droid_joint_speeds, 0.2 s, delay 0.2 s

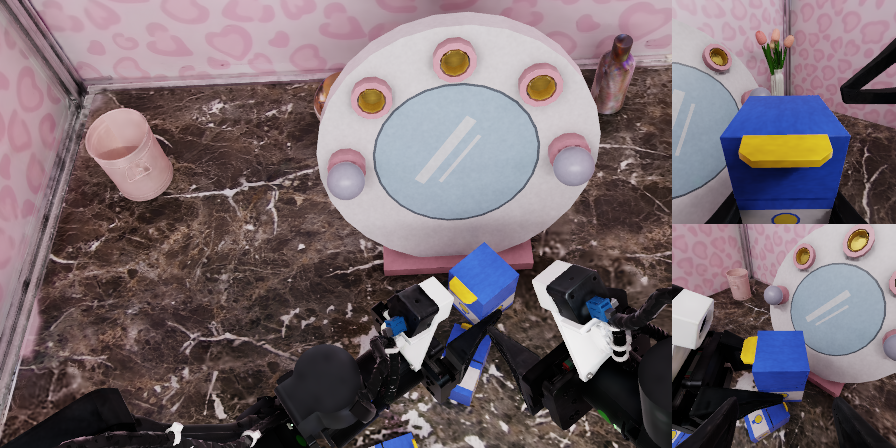R joints 47 51 36 -5 7 0, 244 -76 232, 72 60 -35, 65 -76 2, 70. L joints -51 93 27 67 -4 1, 276 -28 179, 67 -74 -1, -74 -67 0, 46. Camera 4 1 856, 47 15 -87, 7 -99 -13

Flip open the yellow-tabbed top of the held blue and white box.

[0.09, 0.26, 0.07, 0.22, 0.19, -0.25, 0.23, 0.00, 0.00, 0.00, 0.00, 0.00, 0.00, 0.52]
